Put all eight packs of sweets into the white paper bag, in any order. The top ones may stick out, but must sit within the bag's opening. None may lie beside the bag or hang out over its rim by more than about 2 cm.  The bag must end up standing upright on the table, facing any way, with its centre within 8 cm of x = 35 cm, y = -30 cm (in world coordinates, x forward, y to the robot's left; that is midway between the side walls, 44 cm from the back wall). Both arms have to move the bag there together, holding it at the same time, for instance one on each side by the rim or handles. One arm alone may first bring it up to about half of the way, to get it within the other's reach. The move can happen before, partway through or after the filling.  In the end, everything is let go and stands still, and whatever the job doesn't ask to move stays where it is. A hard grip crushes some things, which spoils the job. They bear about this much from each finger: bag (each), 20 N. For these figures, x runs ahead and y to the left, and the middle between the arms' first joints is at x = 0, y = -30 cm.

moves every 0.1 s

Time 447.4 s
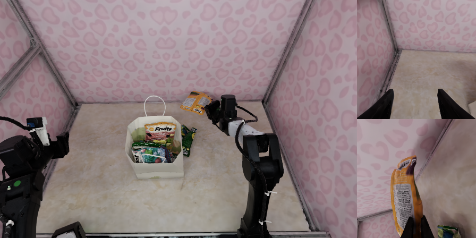C550 R529687421458545579534588468010 L388647353492535593600499509064

R500504500
R501504500
R501504500
R500504500
R500504500
R500504500
R500504500
R500504500
R499485494503495494500
R497466488506491489500
R495448481510486484500
R494431476513484482500
R493421472516482482500
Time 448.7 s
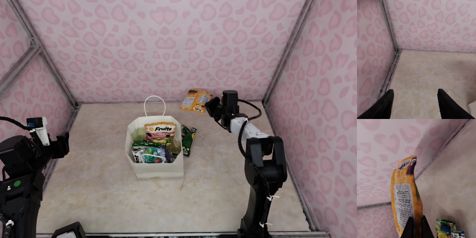C550 R528676418456545578548585479010 L388647353492535593600499509064

R492423469516481481500
R492434465514481480500
R492443463512482480500
R493448461511482480500
R494448459512482480500
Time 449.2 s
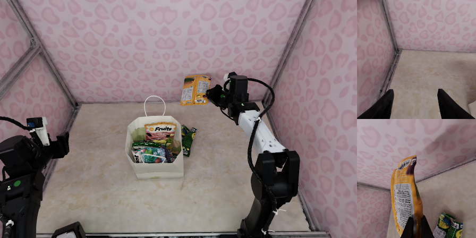C550 R527650410449540576568573507010 L388647353492535593600499509064

R494446457513482480500
R494446455514482481500
R493447453514482481500
R492449452514482481500
R488454450513482482500
